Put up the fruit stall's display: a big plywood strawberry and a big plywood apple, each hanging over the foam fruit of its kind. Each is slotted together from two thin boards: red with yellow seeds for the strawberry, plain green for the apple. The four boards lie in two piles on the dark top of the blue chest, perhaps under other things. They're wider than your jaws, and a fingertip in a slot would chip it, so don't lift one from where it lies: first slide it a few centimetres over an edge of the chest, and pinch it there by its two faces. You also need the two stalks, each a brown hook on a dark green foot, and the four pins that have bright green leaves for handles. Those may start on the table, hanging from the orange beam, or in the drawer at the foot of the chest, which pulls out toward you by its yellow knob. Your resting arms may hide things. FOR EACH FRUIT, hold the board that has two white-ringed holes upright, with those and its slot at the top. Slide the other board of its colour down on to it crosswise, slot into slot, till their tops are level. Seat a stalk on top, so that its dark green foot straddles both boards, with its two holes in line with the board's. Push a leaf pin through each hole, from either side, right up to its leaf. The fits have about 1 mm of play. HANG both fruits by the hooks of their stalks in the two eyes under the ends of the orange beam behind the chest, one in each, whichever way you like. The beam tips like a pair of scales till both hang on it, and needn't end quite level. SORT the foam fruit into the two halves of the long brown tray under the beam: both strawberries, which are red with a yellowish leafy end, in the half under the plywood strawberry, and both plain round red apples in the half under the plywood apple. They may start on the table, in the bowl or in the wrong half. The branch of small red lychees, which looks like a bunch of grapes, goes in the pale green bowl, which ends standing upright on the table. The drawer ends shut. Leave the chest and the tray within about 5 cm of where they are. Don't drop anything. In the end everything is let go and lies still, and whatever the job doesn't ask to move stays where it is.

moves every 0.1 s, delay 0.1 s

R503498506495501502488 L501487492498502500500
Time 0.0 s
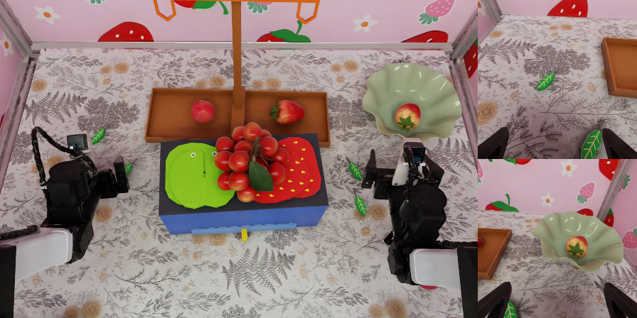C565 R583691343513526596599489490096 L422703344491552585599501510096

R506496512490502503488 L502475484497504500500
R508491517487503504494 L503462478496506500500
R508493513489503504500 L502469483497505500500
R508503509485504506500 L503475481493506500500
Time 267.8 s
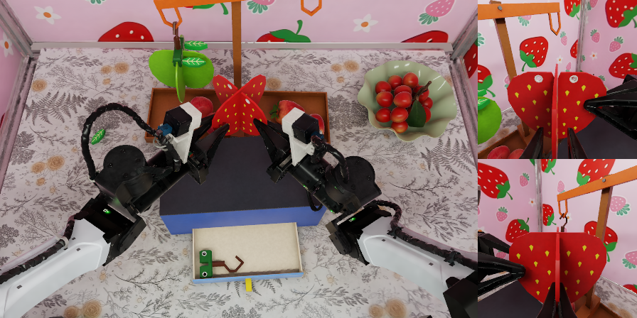C565 R508650340429489570570499571003 L493650338570502572572501430025

L480500479
L471497468499501503509
L469488463499502505509
L480490474499503505506
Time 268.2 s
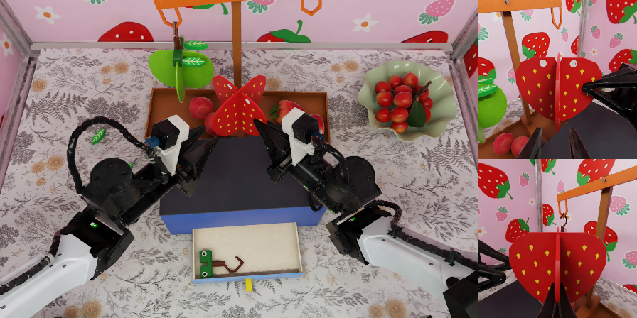C565 R508650340429489570570499571003 L485649331569502572572501431033

L485501473494505512500
L487513471488507520500
L484511463485508525500
L482499459487509526500
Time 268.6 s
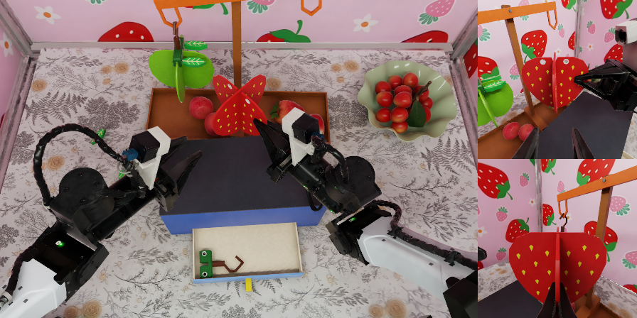C565 R508650340429489570570499571003 L480648323571514569569505428034

L481501456486510528500
L479512455484510530500
L478519453482510531500
L477520451482510530500
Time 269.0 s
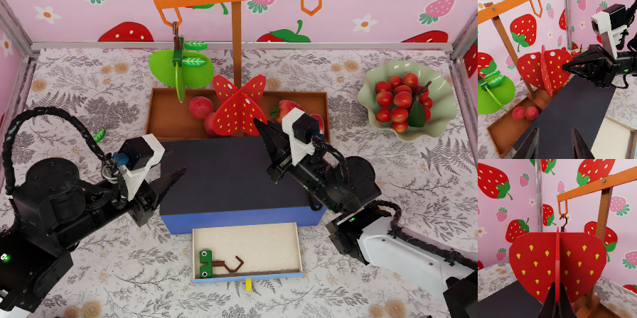C565 R508650340429489570570499571003 L476642314570532563563514423034

L478519451482510530500
L479519452483510529500
L482524455483509530500
L483529458484509530500
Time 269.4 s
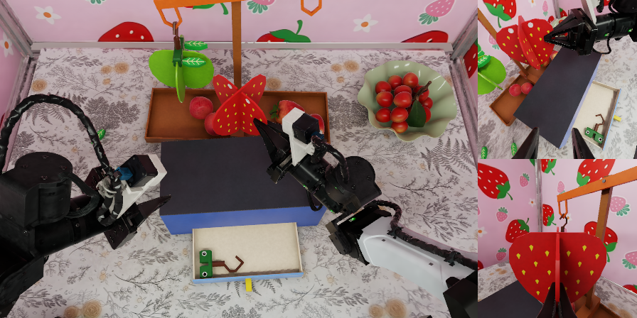C565 R508650340429489570570499571003 L471644302563559550550518415034

L486535462484508530500
L488536467485507530500
L493540473487507529500
L497542480488506528500
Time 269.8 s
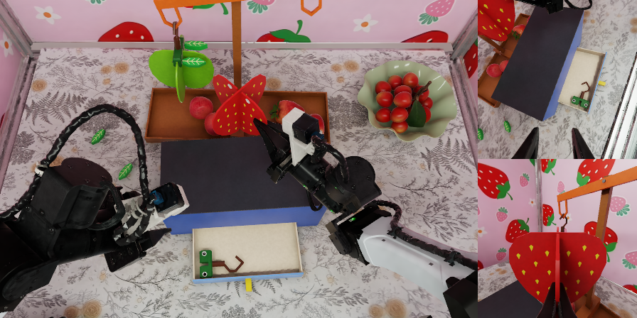C565 R508650340429489570570499571003 L472655293549580534536516408034

L495533486492503521500
L497533490493502519500
L499535491493502518500
L502541491491503520500
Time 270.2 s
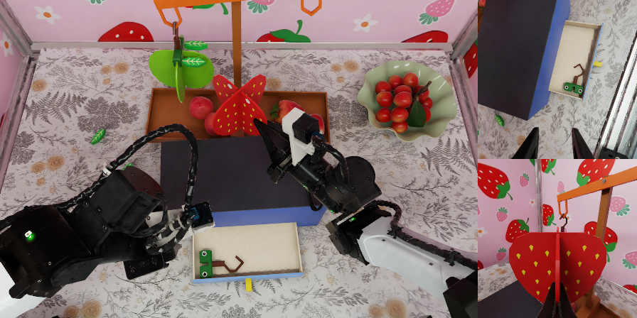C565 R508650340429489570570499571003 L475664291537589526528516406034

L504545492491503521500
L506543493492503520500
L506539493493503518500
L506539494493503518500
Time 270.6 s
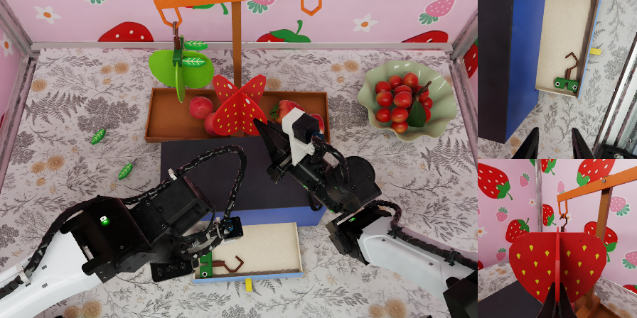C565 R508650340429489570570499571003 L481679289519597516520512403034

L506540494493503519500
L505538494493504519500
L506534497493504518500
L506525500494503515500
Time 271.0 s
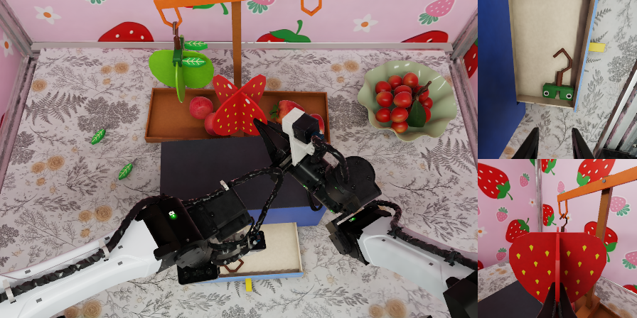C565 R508650340429489570570499571003 L485694288503600507514507401034

L505518502495503513500
L500511499496503511500
L496508498497503510500
L495507497497503510500
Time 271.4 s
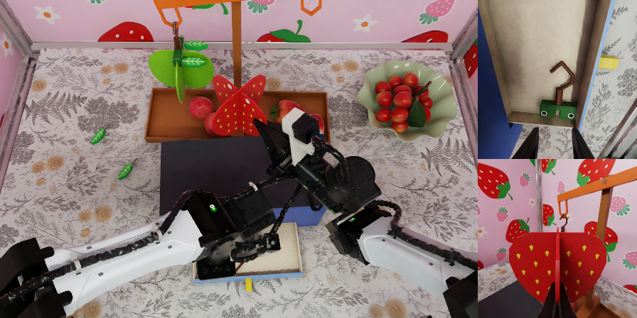C565 R508650339429489570570499571003 L489700290497600504512505401034

L494507497496503511500
L494506496496504511500
L493504496496504510500
L491503495496504510500
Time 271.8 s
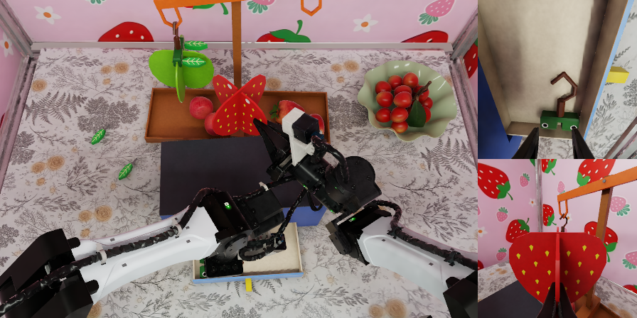C565 R508650339429489570570499571003 L492705292493600503511503401034

L490503495496503510500
L490504494496503511500
L489501493496503510500
L488498492496503509500
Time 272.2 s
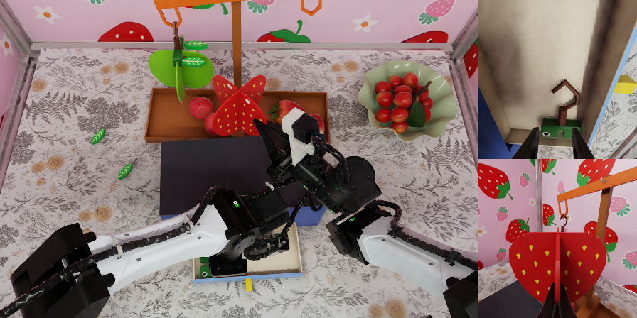C565 R508650339429489570570499571003 L493707292491600502510503401034

L486496492496503509500
L486495492496503509500
L485495492496503509500
L485496491496503509500
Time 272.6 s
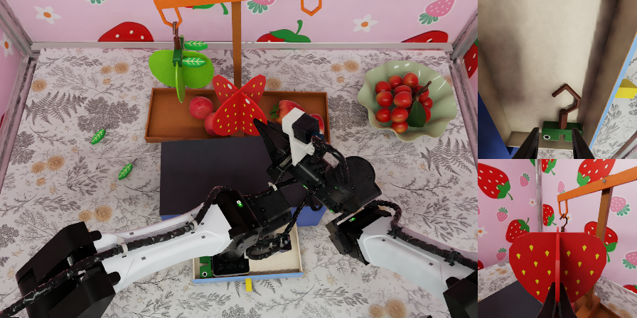C565 R508650339429489570570499571003 L494707293491600502510503401034

L485496491497502508500
L486497492497501507500
L488498493497501506500
L491498496498500504500
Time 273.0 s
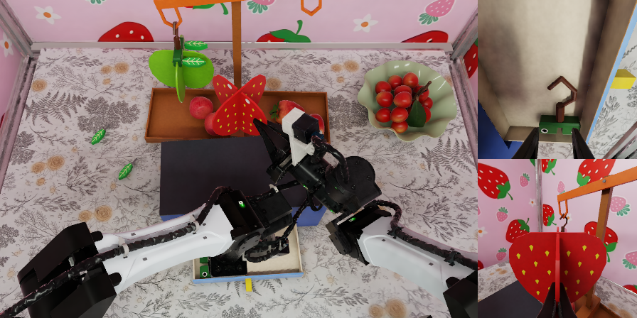C565 R508650339429489570570499571003 L491706291485599500507501400034

L495499498
L498500499
hold
hold
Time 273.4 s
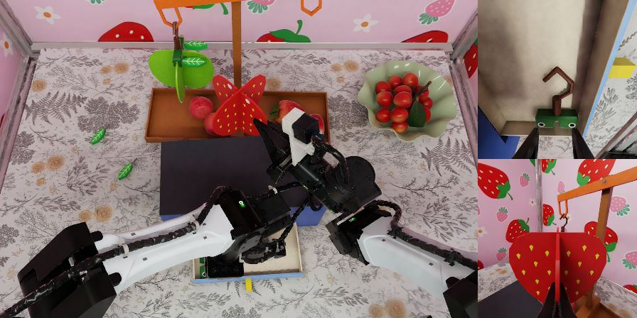C565 R508650339429489570570499571003 L490706290483599499507500400034

hold
L500507500499500500494
L499514500499500500494
L499514500
L499516500
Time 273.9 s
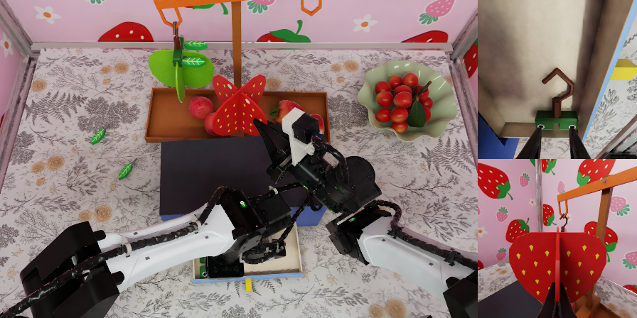C565 R508650339429489570570499571003 L490708290482598499507500400029

L498516499
L498515499
L498515499
L500514500
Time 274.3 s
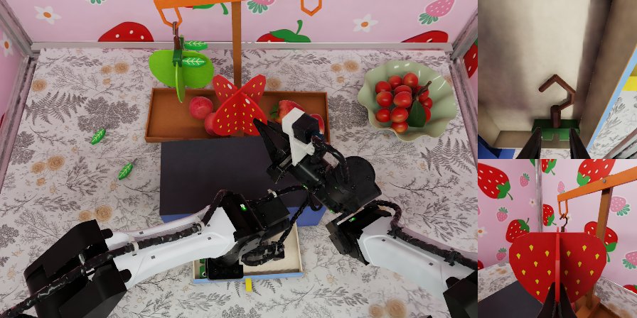C565 R508650339429489570570499571003 L489711290482598499507500400029

L500512500
L499512500
L498513500
L498512499
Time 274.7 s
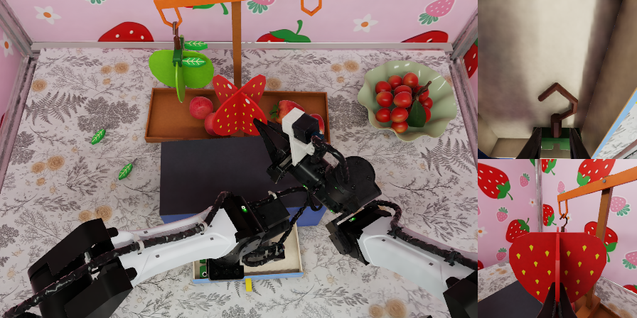C565 R508650339429489570570499571003 L490713290483598499507500400029

L498510499
L498507499
L498506500
L497505499
